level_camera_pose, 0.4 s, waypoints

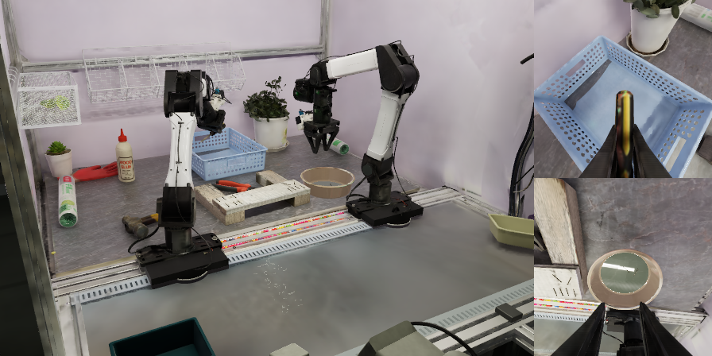R 173 449 1365, 0 100 0, 81 0 59, 45. L -179 438 1540, 22 71 66, 94 3 -35, 19. Camera 587, 0 38 93, 100 0 0
R543612591500600500581500559045 L455609635522571566594503465019

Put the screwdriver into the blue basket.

L467614640542570558578506437000
